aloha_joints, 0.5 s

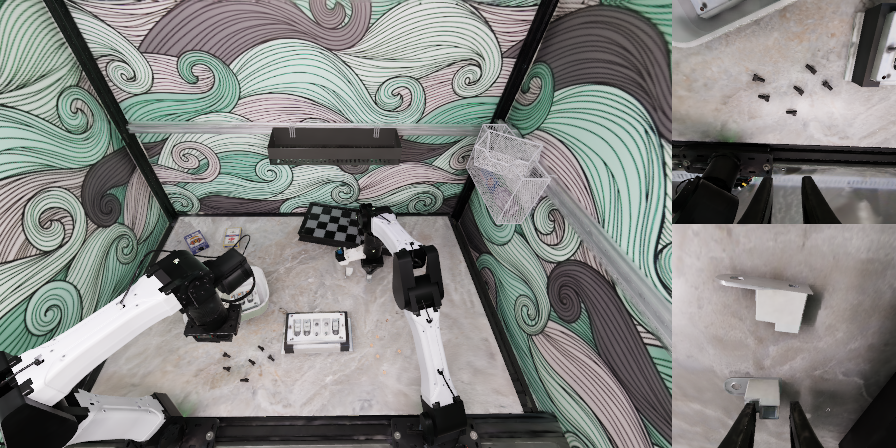R joints 14 142 124 -72 0 -77, 462 -186 33, 0 0 -100, 100 3 0, 24. L joints -39 76 76 -90 0 -42, 156 177 200, 0 1 -100, 4 -100 -1, 20. Camera -123 -65 854, 69 -1 -72, 0 -100 1
[-0.677, 1.333, 1.319, -1.568, -0.007, -0.729, 0.23, 0.248, 2.477, 2.158, -1.264, 0.000, -1.349, 0.26]

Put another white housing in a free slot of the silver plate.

[-0.677, 1.333, 1.319, -1.568, -0.007, -0.729, 0.22, 0.249, 2.470, 2.170, -1.305, -0.016, -1.348, 0.00]
